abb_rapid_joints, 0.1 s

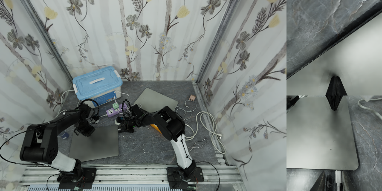R joints 40 123 66 5 -48 -42, 272 90 19, -18 83 -53, 98 18 -4, 27. L joints -3 88 48 -51 1 24, 234 293 26, -3 1 -100, -49 -87 1, 0. Camera -127 -68 887, 63 0 -78, 0 -100 0
T_ROB_R: MoveAbsJ [39.7,123.0,66.3,4.6,-47.9,-42.2], vmax, fine, tool0;
T_ROB_R: g_MoveTo 27.0;
T_ROB_L: MoveAbsJ [-3.1,88.5,47.8,-50.7,0.7,24.4], vmax, fine, tool0;
T_ROB_L: g_MoveTo 0.0;

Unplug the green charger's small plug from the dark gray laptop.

T_ROB_R: MoveAbsJ [40.0,123.4,65.8,7.3,-45.5,-40.8], vmax, fine, tool0;
T_ROB_R: g_MoveTo 25.7;
T_ROB_L: MoveAbsJ [-2.6,89.4,47.1,-49.2,0.7,24.4], vmax, fine, tool0;
